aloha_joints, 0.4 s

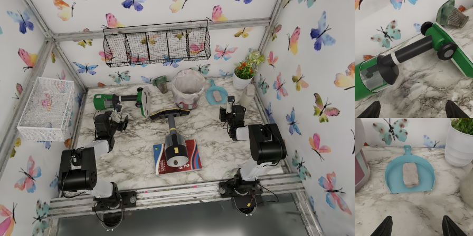R joints -1 93 31 39 0 -3, 417 -318 99, 92 -4 -40, -2 -100 4, 61. L joints 0 87 33 31 10 24, 411 278 133, 91 -17 -38, -30 -90 -32, 73. Camera -187 3 970, 54 -4 -84, -10 -100 -2
[0.006, 1.510, 0.574, 0.545, 0.178, 0.422, 0.80, -0.024, 1.624, 0.536, 0.679, 0.008, -0.052, 0.66]

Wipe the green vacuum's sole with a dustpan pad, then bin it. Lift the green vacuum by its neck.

[0.032, 1.784, 1.155, -0.097, 0.397, 1.104, 0.78, -0.058, 1.845, 0.941, 0.263, -0.112, -0.121, 0.65]
